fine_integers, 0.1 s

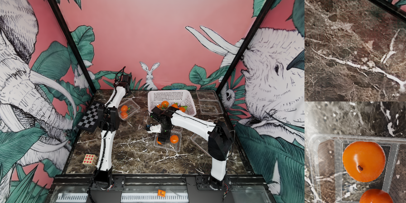R 236 -23 110, -2 3 -100, 98 -19 -3, 80. L 591 291 107, 47 32 -82, 57 -82 1, 79. Camera -122 61 882, 64 -1 -77, 0 -100 1
23646,-2268,11044,-23939,-19744,-72,8044,59068,29081,10729,-27175,-8501,-8500,7905

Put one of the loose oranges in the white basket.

24472,-2081,10367,-24318,-19918,117,7994,57890,31032,9391,-26608,-9698,-7393,8012
